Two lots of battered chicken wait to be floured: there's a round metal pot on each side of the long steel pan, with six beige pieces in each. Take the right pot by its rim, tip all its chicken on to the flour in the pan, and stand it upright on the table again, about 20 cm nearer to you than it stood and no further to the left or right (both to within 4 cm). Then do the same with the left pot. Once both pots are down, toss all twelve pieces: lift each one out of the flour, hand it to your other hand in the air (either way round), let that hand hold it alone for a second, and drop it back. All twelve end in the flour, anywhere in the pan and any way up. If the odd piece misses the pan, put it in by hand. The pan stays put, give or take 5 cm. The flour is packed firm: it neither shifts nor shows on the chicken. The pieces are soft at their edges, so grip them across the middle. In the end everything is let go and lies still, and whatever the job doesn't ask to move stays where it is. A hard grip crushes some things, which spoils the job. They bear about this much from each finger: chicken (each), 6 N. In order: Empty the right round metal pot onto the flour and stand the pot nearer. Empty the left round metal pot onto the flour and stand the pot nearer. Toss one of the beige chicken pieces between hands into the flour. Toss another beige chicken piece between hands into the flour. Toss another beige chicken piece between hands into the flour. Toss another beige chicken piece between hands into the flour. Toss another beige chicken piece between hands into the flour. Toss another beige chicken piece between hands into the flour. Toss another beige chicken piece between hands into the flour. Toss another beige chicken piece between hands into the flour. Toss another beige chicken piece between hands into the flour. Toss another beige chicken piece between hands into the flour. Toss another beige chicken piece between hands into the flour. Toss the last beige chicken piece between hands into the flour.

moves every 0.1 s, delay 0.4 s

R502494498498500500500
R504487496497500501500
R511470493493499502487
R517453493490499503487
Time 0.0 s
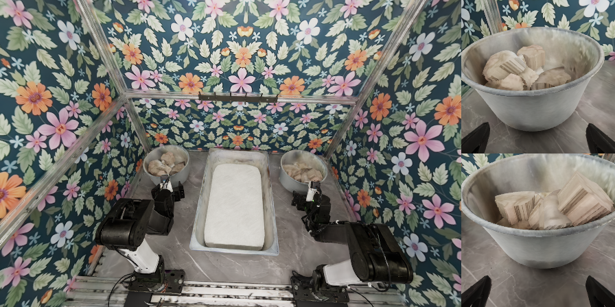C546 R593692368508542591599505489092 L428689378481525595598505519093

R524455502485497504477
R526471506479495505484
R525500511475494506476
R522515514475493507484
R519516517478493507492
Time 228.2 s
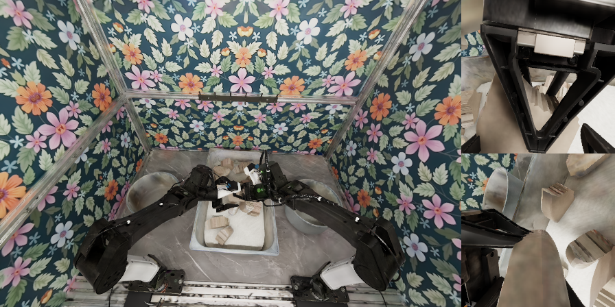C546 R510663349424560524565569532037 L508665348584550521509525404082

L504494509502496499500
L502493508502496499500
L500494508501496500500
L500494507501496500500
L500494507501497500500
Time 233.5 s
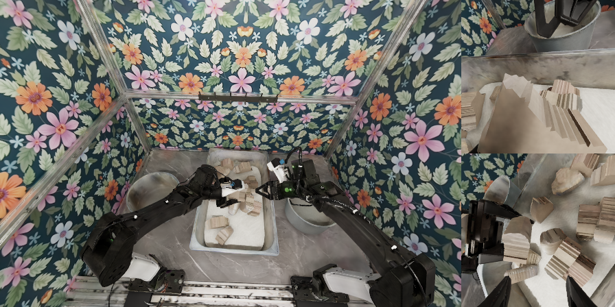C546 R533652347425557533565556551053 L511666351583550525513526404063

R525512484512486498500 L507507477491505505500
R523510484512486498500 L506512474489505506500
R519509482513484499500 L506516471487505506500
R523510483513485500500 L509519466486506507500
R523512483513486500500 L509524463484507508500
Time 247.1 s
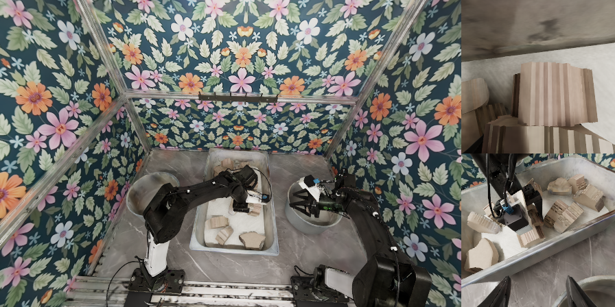C546 R564659341419548534545513588053 L522691352536593511483518403070

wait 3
R498500500 L500495500
R497500500 L500491500
R493499500499500500500 L500482501500499499500
R489499500 L500473501499497498500
R486499501498500501500 L501469502498492494500
R486500502 L502469502496487491500
R486502502497501502500 L501473502494482488500
R485503502496501501500 L503476501492479485500
R485504502496502501500 L502478502490478484500
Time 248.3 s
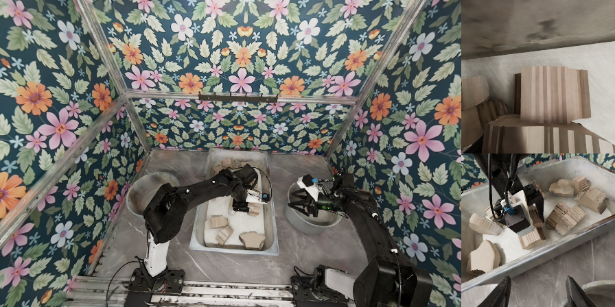C546 R562658341419548533544513589053 L521689352535593510484516403070

R485504502496502501500 L501482503489477483500
R486504503497502501500 L502483503489477482500
R486503504497502501500 L502483503489477482500
R486504504497502501500 L503481503488477482500
R486504504497502501500 L504479505489477481500
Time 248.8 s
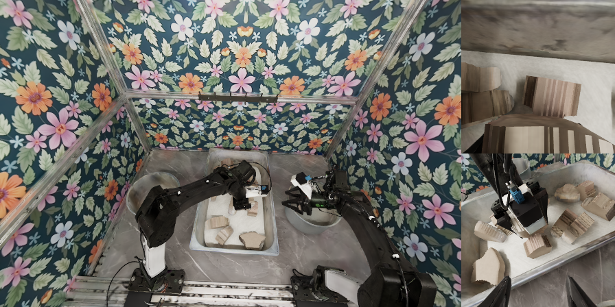C546 R555657341417547531542515589053 L521682351542590511506509401070

R486504503498503502500 L503479505488478481500
R486503504498503502500 L502480504488478481500
R486503504498502501500 L503480505487479481500
R486502506 L503480505487479481500
R486503506499502501500 L502479505487480480500
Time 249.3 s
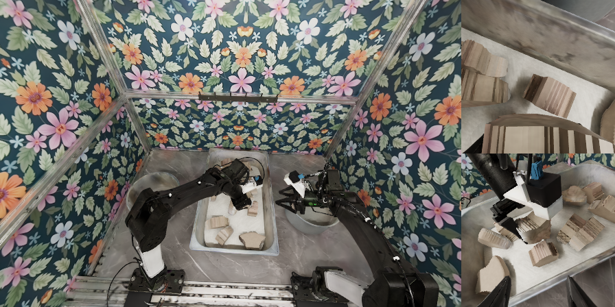C546 R549656342417547529542519589053 L520678350552585511534492406070

R485503507499502501500 L502479505487480480500
R485504507498503502500 L501478505486480480500
R485506507498503501500 L502477505486481480500
R485507507497503501500 L501478505486482480500
R485507508498502501500 L501478505486482480500
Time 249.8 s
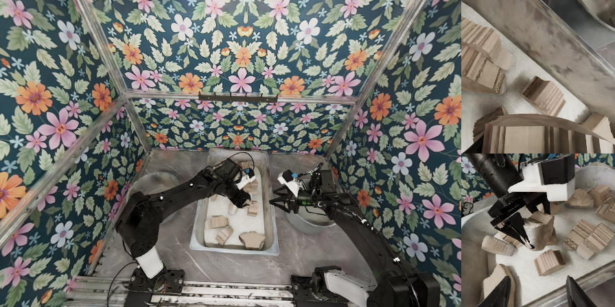C546 R543655342416546528541521589053 L519675350561578512554470422070

R485508508498502501500 L500478505485483480500
R485508508498502501500 L500477505485483480500
R485508508498502501505 L499477505485484480500
R485508508498503501505 L499478504485484480500
R485508508498503501500 L498478504484485480500
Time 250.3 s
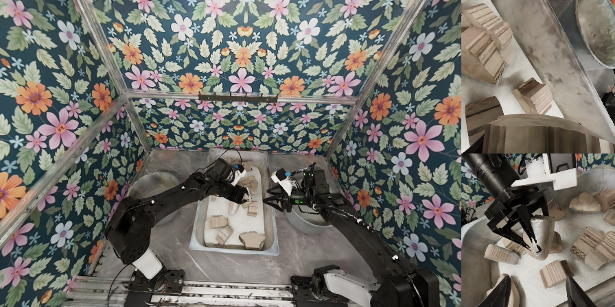C546 R537655342415545527540524588053 L517671350570570514564446445070

R485508508499502501500 L497479504484486480500
R485509509499502501500 L497481505485487480500
R487510509499502501500 L497483505486489481500
R489509508 L499484504489491484500
R491508508500502501500 L501485504491493485500
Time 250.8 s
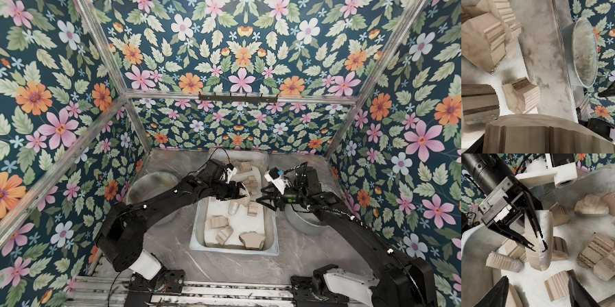C546 R531655343414544525540527588057 L515667350578561516563426474070

R491508507 L501487503492494485500
R490509507499502501500 L501489504492494485500
R492509506 L501489504495495488500
R494508506 L502487505498496489500
R495508506 L502487504499497490500
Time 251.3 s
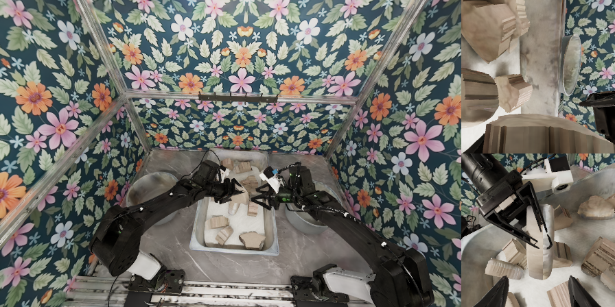C546 R526656345413544525539529587057 L513666351583553517554416499070

R496508505 L501487504500498492500
R497508504 L501488504502499493500
R498508504 L501487504503500494500
R498508504 L501488504504500495500
R498507503 L500489504504501495500
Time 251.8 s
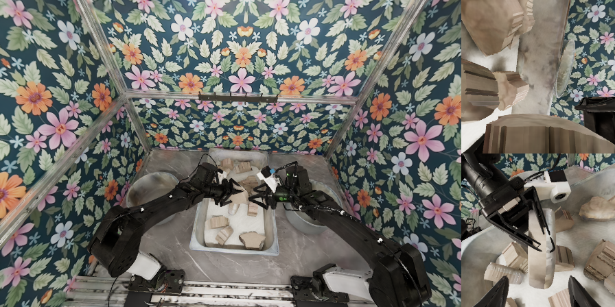C546 R524657345413543525540530587057 L513667351586548518546412512070

R499504502 L500489504504501495500
L500490503504501496500
L501493501503501498500
L501496500
hold
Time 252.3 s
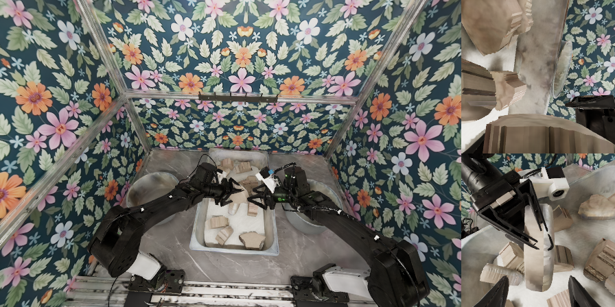C546 R523659346414543525541530586057 L513666352587546518544411513070

hold
hold
R497501501498498500500
R494501502497496499500
R486504504497495499500
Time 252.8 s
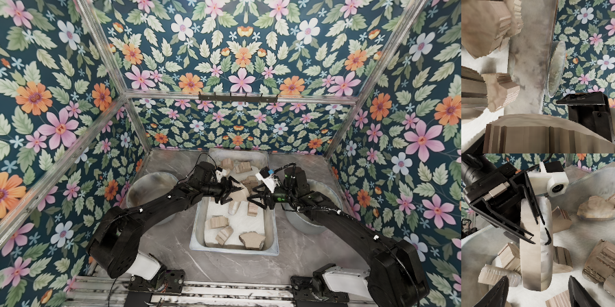C546 R523659347414543526541529586057 L513664352589543519541410511070

R481501504498494500500
R480499503500494501500
R485495504501496501500
R487493505503498502500
R488491506503499502500
R489492507503499502500
R489494508503500502500
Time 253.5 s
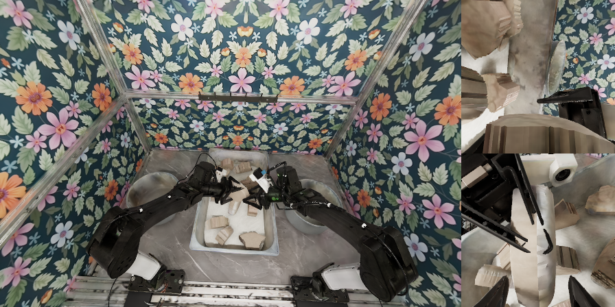C546 R519665347414547519538534586057 L513664352589543519541409510070

R490494509503500502500
R492492508503500502500
R493492507503501502500
R493492507503501501500
R493492507503500501483
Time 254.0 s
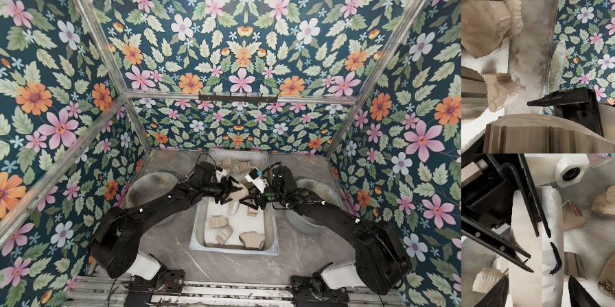C546 R515666348413546518536534587057 L513664352588543519542410510070

R495493506502500501483
R497492507502501501491
R497490505
R497490505
R497490505502500502500
